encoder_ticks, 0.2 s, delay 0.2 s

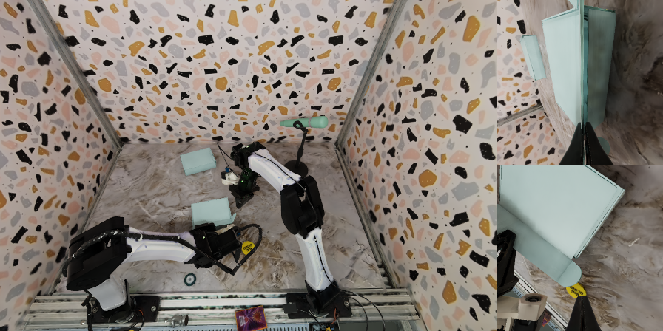R joints 30 125 112 -83 -22 -13, 312 -52 113, -26 26 -93, 62 -69 -37, 0. L joints -67 100 52 -30 -52 16, 242 70 67, 78 18 -60, -58 -12 -80, 1. Camera -142 -67 858, 66 -3 -75, -2 -100 1
2395,3471,3319,1103,1799,1904,0,1284,3183,2644,1703,1453,2235,1

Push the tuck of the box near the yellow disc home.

2456,3478,3304,1150,1792,1966,0,1284,3183,2644,1699,1452,2235,0
